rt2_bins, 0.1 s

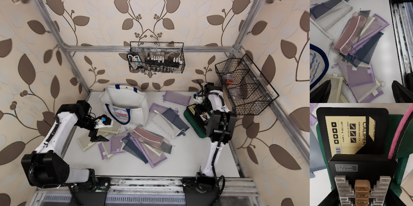R 431 -375 112, 9 -1 -100, 41 -91 4, 64. L 226 209 215, 1 -64 -77, -100 2 -3, 93. Camera -122 -57 896, 63 1 -78, 1 -100 -1

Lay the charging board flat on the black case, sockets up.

0 128 128 129 128 128 128 133 128 128 128 128 128 128 0
